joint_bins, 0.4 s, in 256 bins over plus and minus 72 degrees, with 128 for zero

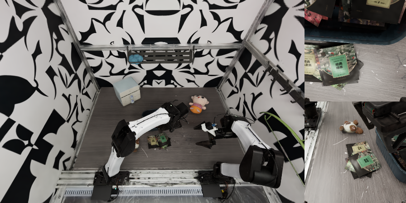R joints -13 75 48 -81 -66 -110, 183 -189 185, 7 91 -40, 100 -8 0, 86. L joints -56 117 109 -74 -8 -69, 254 -31 148, 19 -2 -98, 24 -97 6, 86. Camera -124 71 883, 63 -1 -78, -1 -100 0

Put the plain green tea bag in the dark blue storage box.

128 128 128 128 128 128 255 125 126 127 126 128 123 255
